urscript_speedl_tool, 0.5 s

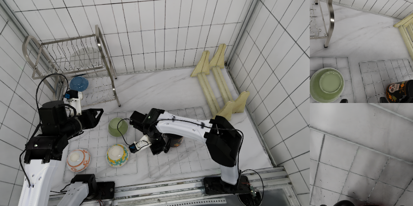R -23 783 275, -2 100 -6, -43 4 90, 71. L -247 582 343, 38 54 75, 88 -46 -11, 30. Camera 864, -2 83 55, 100 3 0

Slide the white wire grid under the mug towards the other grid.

speedl(in_tool([-0.007, 0.060, 0.069, -0.02, 0.00, 0.43]), a=5) # right
rq_move(56) # right
speedl(in_tool([0.003, 0.001, -0.007, -0.01, 0.02, 0.01]), a=5) # left
rq_move(172) # left
